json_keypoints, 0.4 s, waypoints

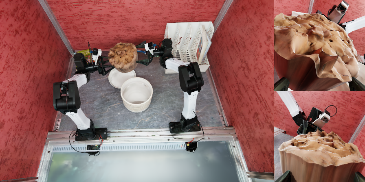R 413 -26 279, -5 100 2, 94 4 33, 89. L 389 141 241, 20 -98 -4, -93 -21 29, 87. Camera -198 18 957, 46 -3 -89, -8 -100 -1
{"right": {"points": [418.9, -146.3, 276.4, 361.3, -28.8, 261.2, 463.8, -24.1, 296.8]}, "left": {"points": [364.5, 258.7, 245.5, 339.1, 130.3, 256.3, 438.7, 152.2, 225.5]}}

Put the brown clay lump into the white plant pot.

{"right": {"points": [393.0, -134.8, 318.3, 332.4, -19.2, 301.0, 430.7, -11.8, 346.5]}, "left": {"points": [349.8, 240.6, 301.7, 318.0, 113.5, 309.3, 421.5, 131.0, 293.6]}}
